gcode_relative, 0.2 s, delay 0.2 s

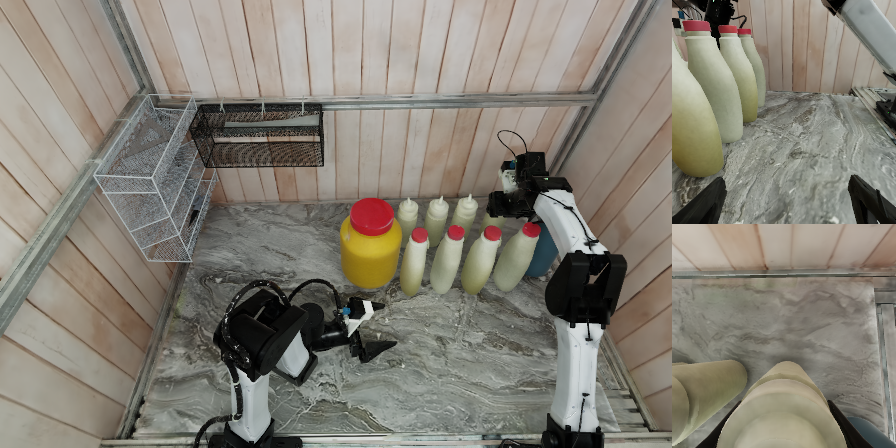R 596 -315 136, 54 3 -84, 3 -100 -2, 58. L 250 25 115, 22 -97 -4, -98 -22 -1, 90. Camera -139 101 911, 66 4 -75, 3 -100 -3

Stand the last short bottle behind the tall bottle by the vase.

T1 G91 G1 X-2.2 Y0.4 Z-5.2 A-0.3 B0.9 C0.2 S16.7
T2 G91 G1 X0.3 Y1.1 Z-0.1 A0.0 B0.0 C0.0 S89.7
